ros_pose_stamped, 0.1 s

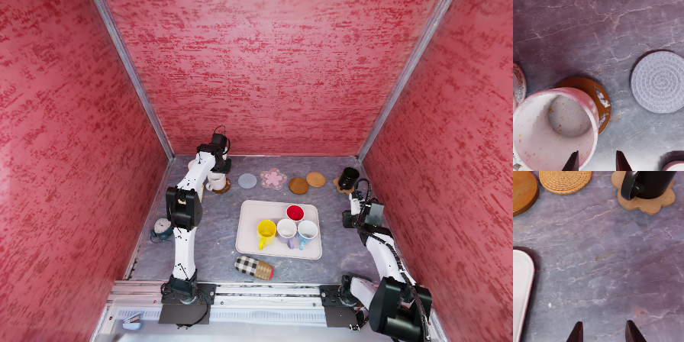R 294 -356 111, 70 -1 -72, 0 -100 0, 32. L 509 213 152, 40 -3 -92, -10 -99 -1, 29. Camera -149 37 928, 64 1 -76, 1 -100 0
right_pose: {position: {x: 0.2943, y: -0.3561, z: 0.1111}, orientation: {x: 0.927, y: -0.001, z: 0.375, w: 0.002}}
right_gripper: {position: 0.0320}
left_pose: {position: {x: 0.5087, y: 0.2129, z: 0.1524}, orientation: {x: 0.977, y: -0.050, z: 0.206, w: 0.005}}
left_gripper: {position: 0.0293}

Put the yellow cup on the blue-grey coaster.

right_pose: {position: {x: 0.2945, y: -0.3559, z: 0.1111}, orientation: {x: 0.927, y: -0.001, z: 0.375, w: 0.002}}
right_gripper: {position: 0.0315}
left_pose: {position: {x: 0.5086, y: 0.2115, z: 0.1488}, orientation: {x: 0.978, y: -0.047, z: 0.203, w: 0.006}}
left_gripper: {position: 0.0294}
